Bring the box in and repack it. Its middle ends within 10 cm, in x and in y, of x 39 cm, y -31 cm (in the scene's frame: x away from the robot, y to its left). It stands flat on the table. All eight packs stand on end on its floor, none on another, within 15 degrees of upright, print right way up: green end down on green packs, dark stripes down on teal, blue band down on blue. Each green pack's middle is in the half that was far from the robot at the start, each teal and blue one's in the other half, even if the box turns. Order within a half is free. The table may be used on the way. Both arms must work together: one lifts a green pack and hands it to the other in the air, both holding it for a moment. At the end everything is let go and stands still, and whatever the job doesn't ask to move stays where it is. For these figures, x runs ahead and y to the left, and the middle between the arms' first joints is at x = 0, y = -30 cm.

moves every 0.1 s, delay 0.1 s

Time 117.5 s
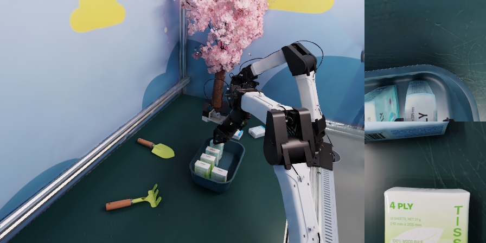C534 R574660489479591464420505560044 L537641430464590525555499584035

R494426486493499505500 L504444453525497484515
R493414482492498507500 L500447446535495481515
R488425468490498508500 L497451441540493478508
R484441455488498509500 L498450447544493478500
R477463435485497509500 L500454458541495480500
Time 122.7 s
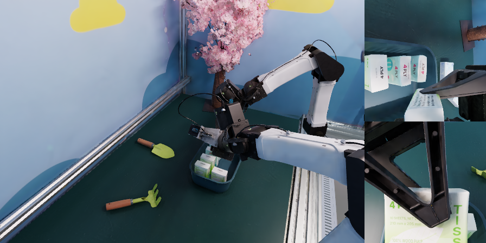C534 R535624401459542419411503546044 L532619399490561578530427561027

hold
hold
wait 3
R500500500500500501525
R500500500500500500525
R504498504500499500514 L500500499
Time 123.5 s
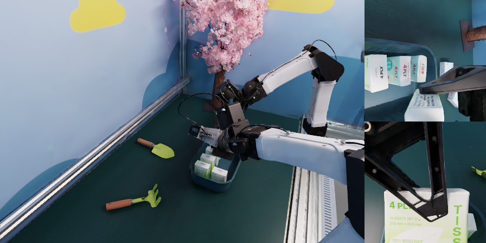C534 R535624401459542419411503546061 L532619399490561578530427561019

R508497509 L500501499499500500500
R516491522500499499500 L500504497495499502500
R523484533 L501506496492499503500
R535483546503502497500 L503511494483499507500
R544485552506504495500 L506516492476499510500
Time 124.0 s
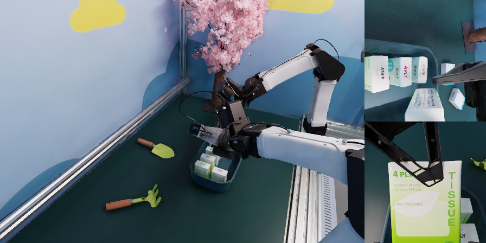C534 R539624409459544420412505548068 L532619399488563577531429563019

R554497552509508491507 L508522490467498514500
R560509550512512487507 L509526486461497516500
R565523548514514483500 L508527484457497518500
R567531547515515480500 L507527480455496519500
R566534549516515479500 L504525478458496518500
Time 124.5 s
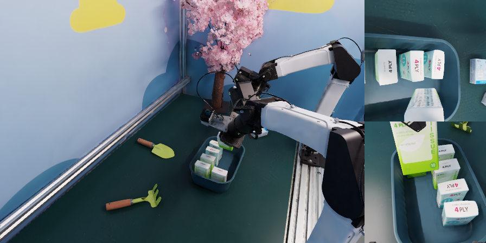C534 R557623432451557434423506563075 L537620404476581553542459581019

R567534549516515479500 L503522477462497516500
R567533549516515479500 L500518477470497512500
R568532548516515479500 L498514479477497509500
R567531547516514480500 L497511480484497506500
R566530546515514480500 L496508483489497504500
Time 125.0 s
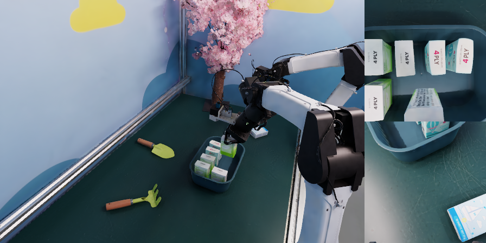C534 R579635455450578461444505582075 L540625404463589526546493588019

R559526539512512482500 L497507485492497502500
R552523533510510483500 L498507487493497502500
R539517520507506487500 L498507489494497501500
R528512511504504490500 L498507489494498501500
R518508503502501493500 L499506491495498501500
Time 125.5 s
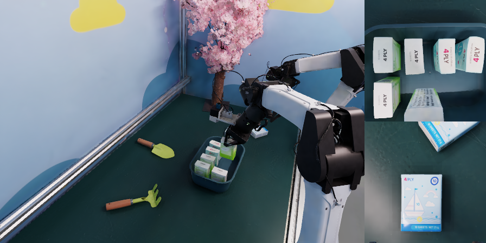C534 R597643471459589482461501592075 L540625402461590521545498589019

R511504500501500495500 L499505494496499501500
R508503498500499497500 L500503496
R507502497499499497500 L500502498
R507502496
R507502496498500497500
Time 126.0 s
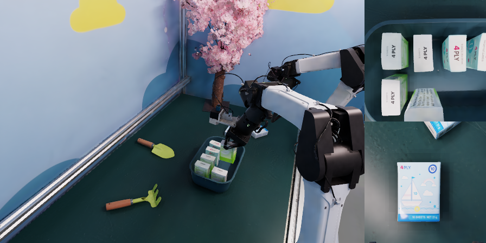C534 R599644472461591484461500592075 L540627400460590517544502590019

R506502496498500498500
R505501495
R503501496
R502500497
hold
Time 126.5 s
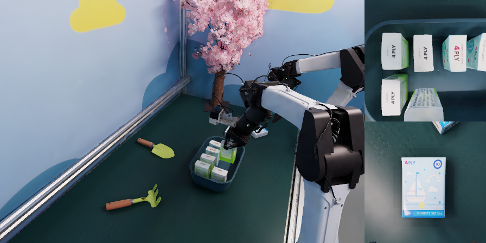C534 R601644471463591483461501592075 L540627400460590517544502590019

hold
hold
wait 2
R493506500501501500500 L500505504502500500500
R488513501503502501500 L499511507
R480529498503502501500 L498526509503501500500
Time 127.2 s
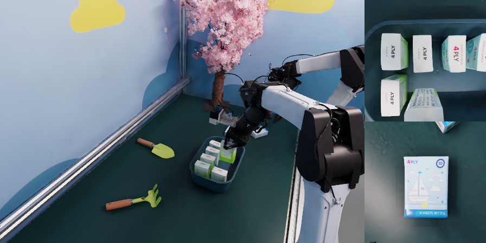C534 R601645471464591483461502592075 L540627400460590518544502590019

R474541498503502502500 L497538510
R476540499503502502500 L497549508
R479534503502503501500 L496550508
R484518507503503502500 L497541508502501500500
R489509507502502501500 L497530508
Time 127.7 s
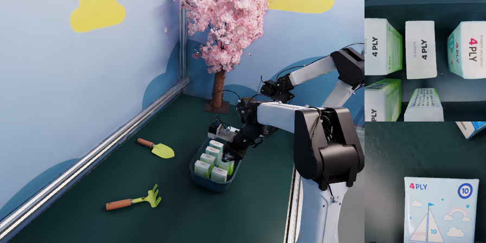C534 R596659465465592481460504592075 L540644400460590516544503590019

R492503507502502501500 L498515508
R494502505 L498507505502501500500
R495502503 L499503503
R496502503 L499503502
R496502503 L499503501
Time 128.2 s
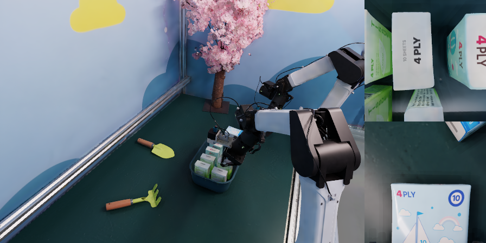C534 R594660467464592483461502592075 L539649401460590518544501590019

R496502503 L499503500
R497501502501500501467 L499503500
R498500502501500501467 L499503500
R499499502501500501483 L499503500499501499516
L500503499499500499516
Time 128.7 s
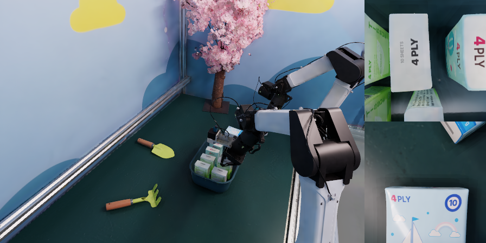C534 R593661467464592483462502592044 L539649402460590519544501590022

L500502499499500499510
L500501498
R500499499 L500494497
R501499499499500500500 L501487495498500499500
R501493496498499500500 L501467496499500498500
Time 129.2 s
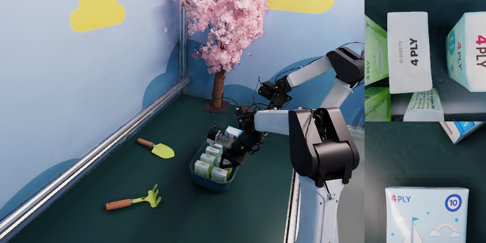C534 R593661467464592484462501592044 L539649401460590518545502589034

R501488494497498500500 L502446499501500498500
R499470490495497501500 L502433500511500494500
R497454489494495503500 L503430494520501490500
R492436487493493506500 L503435483529501485516
R491427482491492507500 L504442480536501482516
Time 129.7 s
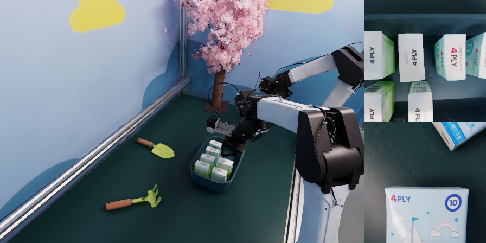C534 R593652467464591482460503592044 L539633401465590526544491589038

R485435473489491509500 L506450480540502480509
R479445465488490510500 L507452485543503479500
R467464449486487512500 L507454490541503481500
R456475442485486514500 L507454494539503483500
R447481437484486516500 L507460499531503488500
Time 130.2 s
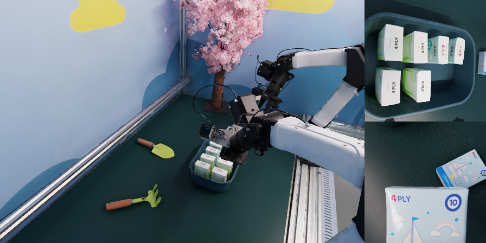C534 R584632458457585469447504585044 L537620388482577561533447578050

R442482438483487517500 L508468502524503491500
R440485438482487517500 L507474505516503495500
R439487438482487517500 L506480505511502497500
R438487439482487517500 L504482504508501499500
R438485439482486518500 L503483503507501500500
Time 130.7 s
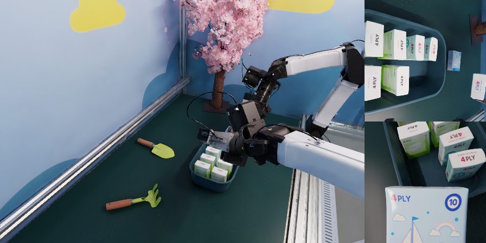C534 R564628432454571446428507569044 L537615387489567574528431567050

R438484439482485518500 L503484503507501500500
R438481440483485519500 L503484502507501500500
R443477447485486518500 L503484502507500500500
R449475453486488518500 L502486502506500500500
R462478466489491514500 L501491501504500500500
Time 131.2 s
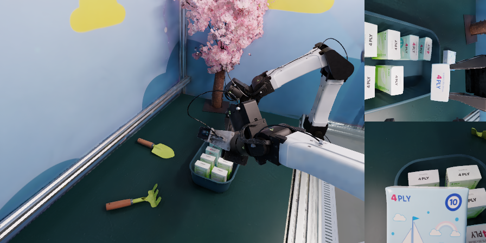C534 R544629409459553426415507553044 L538613387489564576528428564050

R473483475491493511500 L501497501
R483485486494495508500
R489487492496497506500
R493488495497497505500
R495490495497498504500
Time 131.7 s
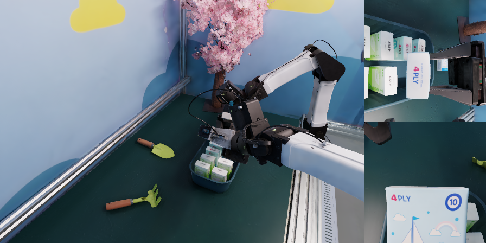C534 R537627402459546421412505548044 L538611387490562578528426562050

R495490495497498504500
R495491495497498504500
R496492496498498504500
R497495497498498503500
R498498499
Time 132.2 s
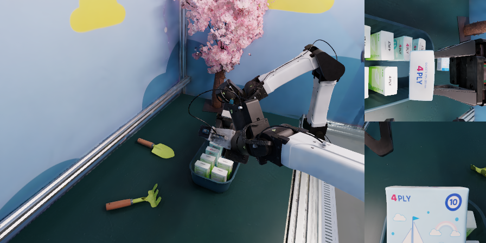C534 R536624401459543420412503547044 L538611387490562578528426562050

hold
hold
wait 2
L494502506500501502500
L488503512501501503500
L483512525501501503500
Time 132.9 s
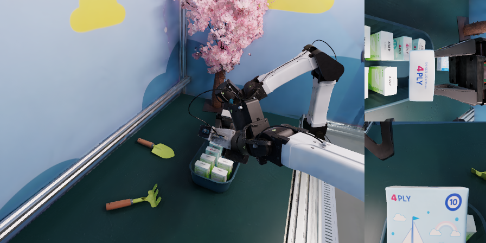C534 R535624401459541419411502546044 L538611388489561578528426562050

L481521537501502503500
L486521536501502503500
L491513532502502503500
L495500521503502504500
L497496514502501503500
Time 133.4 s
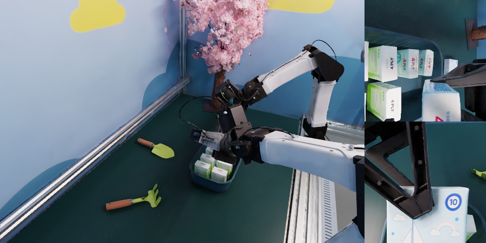C534 R535624401459541419411502546044 L533621396490563577528427563050

L497494510502501503500
L498494509501501503500
L498495509501501503500
L498496508
L498497506
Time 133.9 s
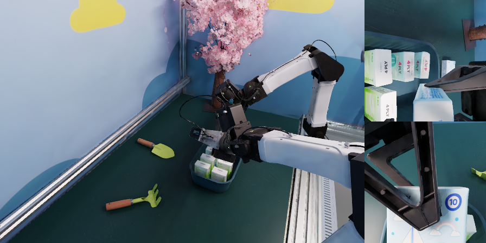C534 R535624401459541419411502546044 L533620398490562578529427562050

L499500503
L499500502500500501466
L500500501500500500466
L500500501500500500481
L500500500
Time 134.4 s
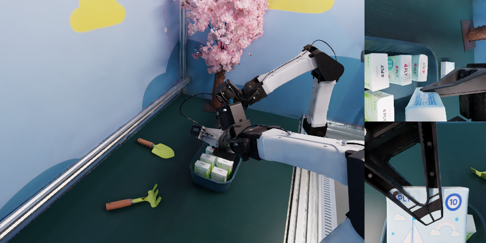C534 R535624401459541419411502546044 L533620399490562578531427561019

hold
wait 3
R501501500501500499525
R502501500501500499525
R506499505501499499514
R510497510
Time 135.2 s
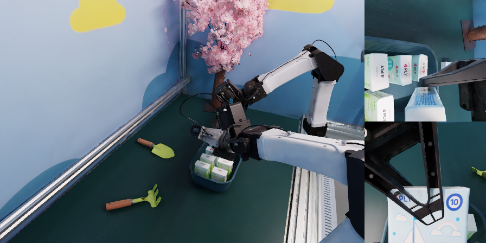C534 R536624401460542419411504546068 L533620399490562578530427561019

R517488525500500499500
R522479539500501500500 L499501499
R525478546501509497500 L500503499496499502500
R526484544503516495500 L501506499492498503500
R529500537504524488507 L505510501484498507500
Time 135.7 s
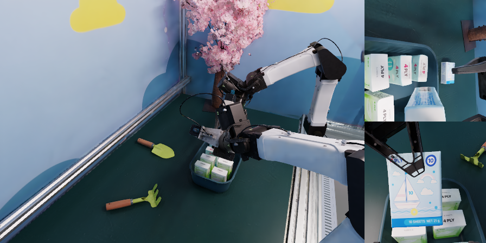C534 R540620415455544423415505553068 L532620399489562578531428562019

R529518535504532482507 L510514501476498509500
R527530536505538477500 L514518502467497513500
R524532540506541477500 L515522500461496516500
R522530544507544478500 L516524498457496518500
R522529546507545479500 L514526493455495519500
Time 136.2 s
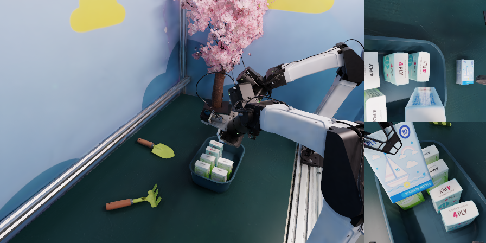C534 R551625427441559445442516580075 L539620409480578560541451577019

R524530547507545478500 L511524490458495518500
R526531548507546478500 L508521486462495517500
R529532548507546477500 L503516482471494513500
R532532547508546477500 L499511480478495509500
R532530546508546478500 L496508478484495506500
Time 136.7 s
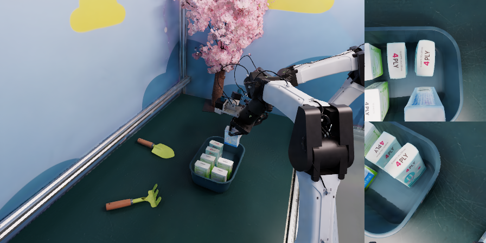C534 R559633442439577482494517598075 L547625417465589530548490587019

R534529545508545478500 L495505481489495504500
R532527540508540480500 L495506483491496503500
R529525535507536482500 L495506485493496502500
R521519527506527486500 L495507486493496502500
R514512520506519491500 L496507487494496502500
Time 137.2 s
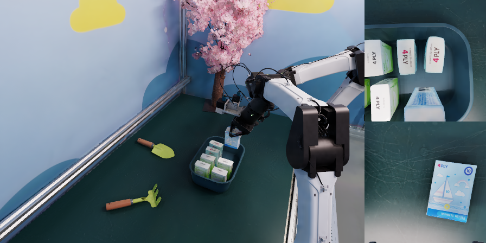C534 R569643456459591511542507591075 L547625415462589524547496588019

R507504514505512495500 L496507487494497502500
R504500511505507498500 L496507487494497502500
R502499508505505499500 L497506489494497502500
R502499507504503499500 L498506491495498501500
R502499506504503499500 L499505494497499500500
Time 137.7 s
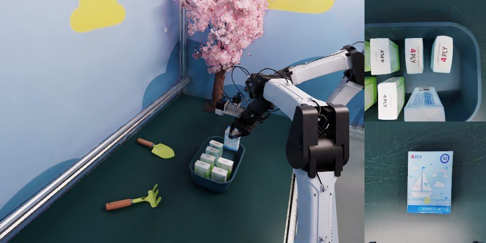C534 R572645458466593517552503585075 L546626413460590520545500589019

R501499506504502499500 L499501497
R501499505503502500500
R500499503
hold
hold
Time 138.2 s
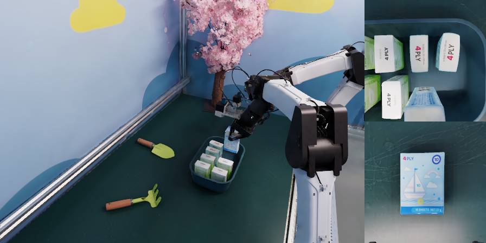C534 R572645460468592521554500584075 L546627412460590517545502590019

L501498500
L501497501
L501497501
L500497501
L500497501
L500497501
L501497501
L501497501
L501497501
L500497501
L500497501
L500498501
L501498501
L501498501
L501498500
hold
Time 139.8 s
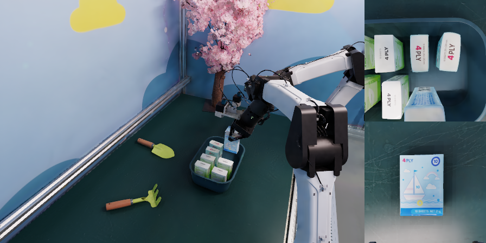C534 R572644460467592521554500584075 L546627412460590517545502590019

hold
hold
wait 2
R491506502500499501500 L500506503501500500500
R482512504501499502500 L499512506
R475530507 L498527507502500500500
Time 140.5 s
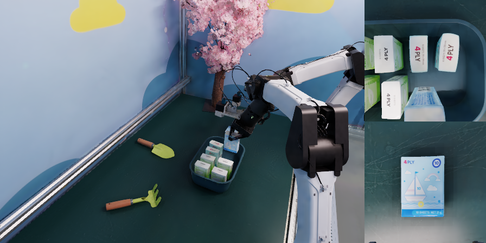C534 R571644460466592521554501584075 L546627412460590518545501590019

R473545510 L497539508
R480546510 L497550506
R485537510500500500500 L497550508
R489519508 L496543507502500501500
R493509506 L496535507501500501500
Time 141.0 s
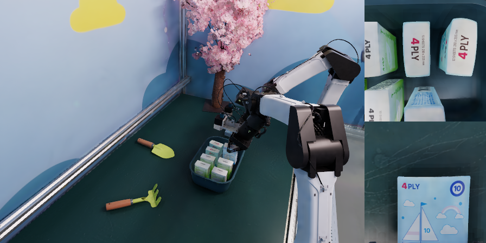C534 R564659462468592520553500585075 L546642411460590518545502590019

R498505504 L496523507
R501506503 L497518504
R502506503 L497518500497500500500
R503506503 L497518498496500500500
R504506503500500497500 L497518497495500500500
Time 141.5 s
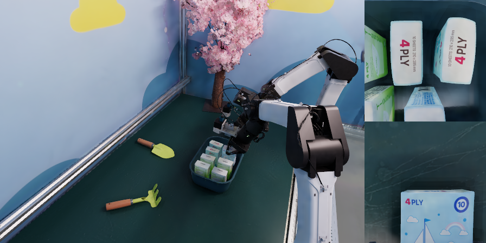C534 R562659462465591521553501585075 L546645414460589522545498590019

R504506502500500497500 L497518497495500500500
R503506501500500497467 L497518497495500500500
R502504501500500498467 L497516497495500500500
R501502501500500499483 L497512497496500500517
R501501501 L498506498498500500517
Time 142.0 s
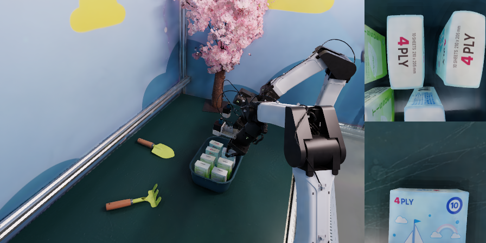C534 R563661463466592521553500585044 L545649413460590519545501590022

L499501498499500500510
L500500498
R501500499 L501493496
R502500499 L501487495498500500500
R502494497499498499500 L501466496499500499500
R503488495499496499500 L502445500501501499500
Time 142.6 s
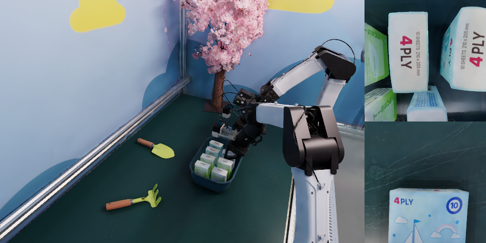C534 R563661463467592521553500585044 L545649412460590517545503589035

R502470491498491501500 L500432498512501495500
R500451488497487503500 L499430490520501491500
R492428486497483509500 L496436474529501485516
R487414484497480513500 L494438470538502482516
R484426474496475515500 L495443468543502480509
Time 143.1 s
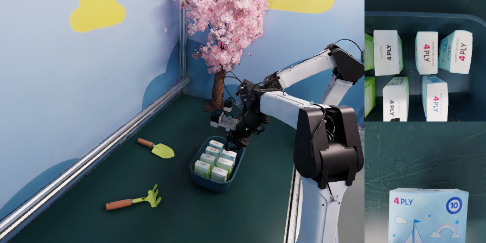C534 R563648461462591515543503590044 L543631406468590530543485589046

R483443465495471516500 L496444473546503480500
R481466453494465517500 L498447480544504482500
R476476445494461520500 L500451484541505484500
R471477438494458524500 L502459492532505489500
R470477435494457527500 L504466498525505492500
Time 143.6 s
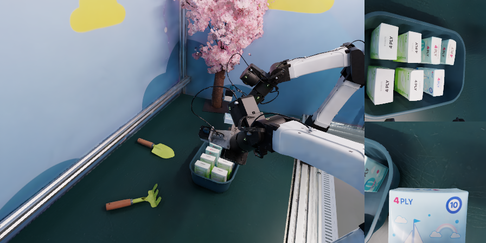C534 R556633449445584493508514599044 L537619387484574565529441575050

R470475436494457528500 L506472505517505496500
R470475437493457528500 L506478506512503498500
R471478436493456527500 L506480507509503500500
R473480436493456527500 L505481505508502500500
R474478436492456527500 L504482505508501501500
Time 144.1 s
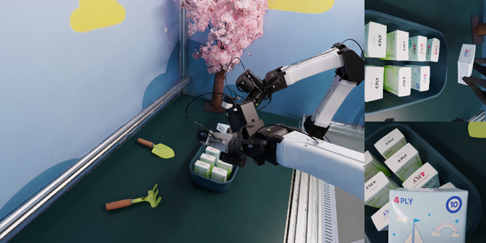C534 R546631427440567457456518588044 L537616386489567573527431567050

R473473437492457529500 L504482505508501501500
R474469443492461528500 L503484504507501501500
R478469448492465526500 L502489503505501500500
R485473461493474520500 L502495502
R490477471494480515500
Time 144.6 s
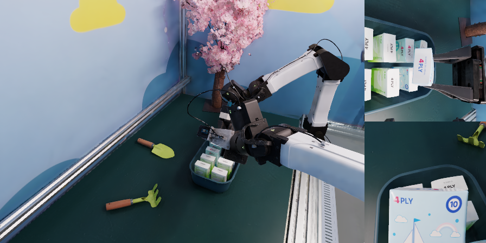C534 R537630407454551427419510558044 L537611387489562578528427562050

R496480481496487511500
R498482487496491508500
R500484490497494506500
R500485491497495505500
R499485491497496505500
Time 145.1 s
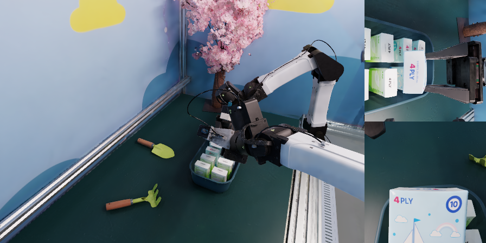C534 R536628403458546422413505550044 L537611387489561578528426562050

R499485491497496504500
R499487493497496504500
R499490496498498503500
R500495498
R500498499
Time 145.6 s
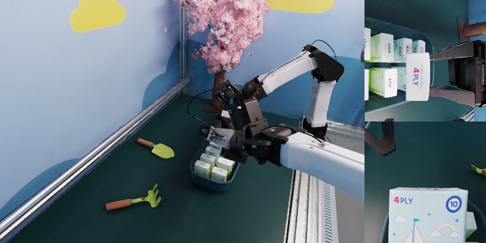C534 R535625401459543419411503546044 L537611387489561578528426562050

hold
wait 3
L495504506500501502500
L490506511502501503500
L486517525502502503500
L484527536501502503500
